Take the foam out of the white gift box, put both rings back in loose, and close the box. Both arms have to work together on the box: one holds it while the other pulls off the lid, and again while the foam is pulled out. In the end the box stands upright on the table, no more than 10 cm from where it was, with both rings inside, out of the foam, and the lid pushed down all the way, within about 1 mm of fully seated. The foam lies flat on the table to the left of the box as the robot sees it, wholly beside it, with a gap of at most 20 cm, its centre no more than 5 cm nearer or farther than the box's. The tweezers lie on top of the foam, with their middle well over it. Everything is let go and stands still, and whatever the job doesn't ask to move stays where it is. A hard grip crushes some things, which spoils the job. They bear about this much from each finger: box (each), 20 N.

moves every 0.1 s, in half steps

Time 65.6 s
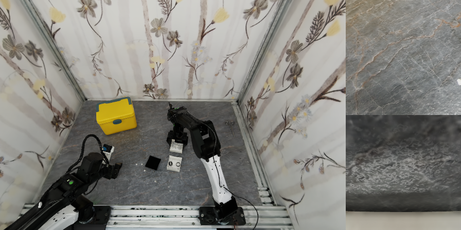C552 R510725363496597475599500483073 L430701329520571567595501470082

R500500500501500498495
R502500499501500498495
R502500499501500498495
R504476501499500498507
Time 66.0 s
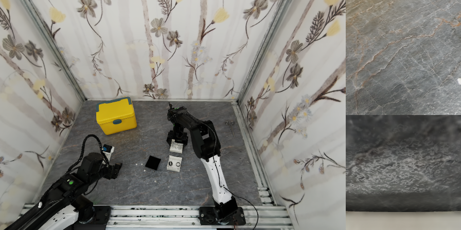C552 R510725363496597475599500483072 L430701328520571567595501470082

R504454501
R502424501508500498500
R499400504516500497500
R496394487521500494500
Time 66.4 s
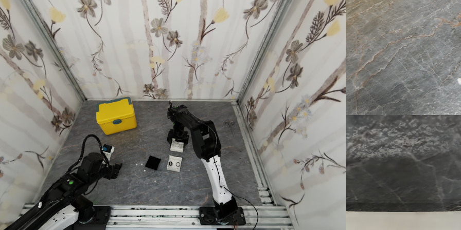C552 R511720362498597476599497483072 L430701328520572567595501470082

R490388474525502493500
R482410445522500489500
R480440425514502485500
R486466444509504489500
